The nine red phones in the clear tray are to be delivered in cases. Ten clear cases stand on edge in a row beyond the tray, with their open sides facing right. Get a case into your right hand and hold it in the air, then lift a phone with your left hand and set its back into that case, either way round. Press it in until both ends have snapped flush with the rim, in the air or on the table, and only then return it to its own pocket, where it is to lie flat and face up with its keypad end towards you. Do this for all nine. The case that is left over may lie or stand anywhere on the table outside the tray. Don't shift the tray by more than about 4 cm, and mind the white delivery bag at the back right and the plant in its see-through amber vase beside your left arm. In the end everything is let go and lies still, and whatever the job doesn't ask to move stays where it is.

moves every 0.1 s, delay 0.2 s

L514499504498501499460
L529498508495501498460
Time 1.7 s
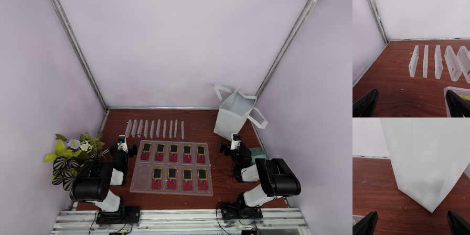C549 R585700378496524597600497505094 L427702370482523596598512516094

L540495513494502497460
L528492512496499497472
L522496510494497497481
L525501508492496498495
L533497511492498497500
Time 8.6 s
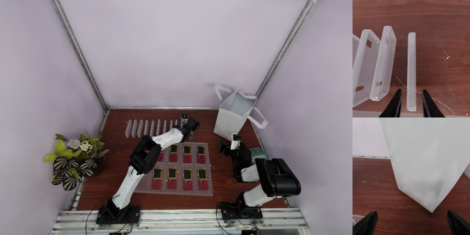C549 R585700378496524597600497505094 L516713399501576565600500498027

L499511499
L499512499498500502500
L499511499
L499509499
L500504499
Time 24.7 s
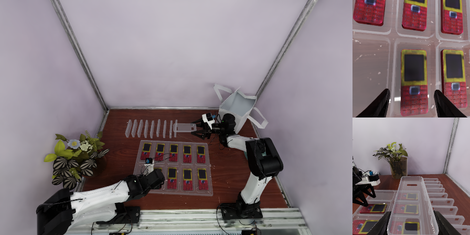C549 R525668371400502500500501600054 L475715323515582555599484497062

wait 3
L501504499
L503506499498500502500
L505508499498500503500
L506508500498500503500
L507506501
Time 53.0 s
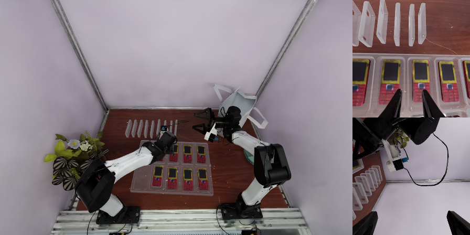C549 R527657373400500502500400502094 L492697366513575565599489492028

L520490548505502499500
L514492538504502498500
L514492536504502499500
L515492538504502499500
L518493546504501500500
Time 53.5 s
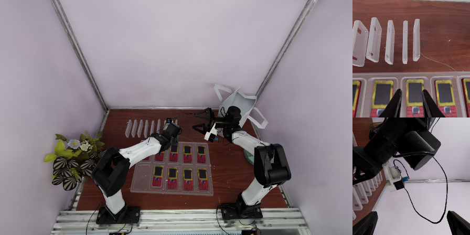C549 R527657373400500502500400502094 L497697379512573567599491492028

L511496535
L508499534502501501500
L508500534502501502500
L510500538503501502500
L507501531
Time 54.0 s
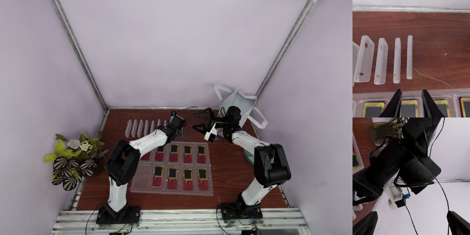C549 R527657373400500502500400502094 L503696392512571569599493491028

L501508518500500502500
L497511511
L496513508500500502500
L496513507
L496512507
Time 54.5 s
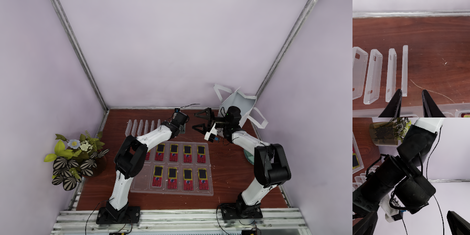C549 R527657373400500502500400502094 L506699400510572569599495490028

L496511507501500500500
L496512507
L496513507500500500500
L496513507
L496510507
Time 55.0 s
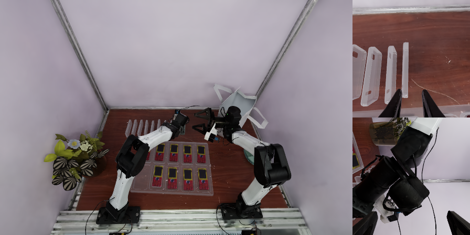C549 R527657373400500502500400502094 L506702400509573568599497490028

L496507507
L497505507
L496504507
L496505507
L496505506
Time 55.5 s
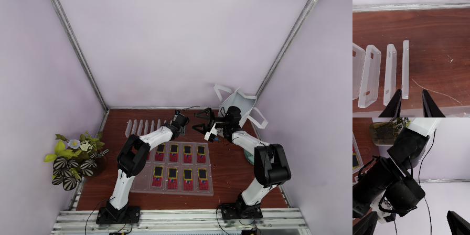C549 R527657373400500502500400502094 L506704400509573568599497490028

L497505505
L500503503
L502500501
L503499500
L502499500
